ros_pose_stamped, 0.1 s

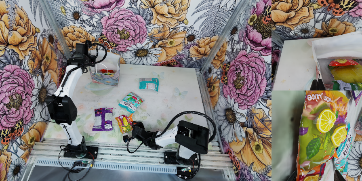R 183 -14 30, 68 42 -60, 50 33 80, 48. L 523 308 284, 78 9 -62, -1 -99 -14, 3. Camera -174 -12 980, 56 1 -83, 5 -100 3
right_pose: {position: {x: 0.1828, y: -0.0138, z: 0.0296}, orientation: {x: 0.428, y: 0.786, z: 0.387, w: 0.221}}
right_gripper: {position: 0.0476}
left_pose: {position: {x: 0.5234, y: 0.3080, z: 0.2838}, orientation: {x: -0.900, y: 0.034, z: -0.430, w: 0.064}}
left_gripper: {position: 0.0030}

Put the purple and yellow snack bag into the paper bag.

right_pose: {position: {x: 0.1841, y: -0.0086, z: 0.0350}, orientation: {x: 0.423, y: 0.794, z: 0.381, w: 0.213}}
right_gripper: {position: 0.0423}
left_pose: {position: {x: 0.5232, y: 0.3081, z: 0.2835}, orientation: {x: -0.900, y: 0.034, z: -0.430, w: 0.064}}
left_gripper: {position: 0.0000}
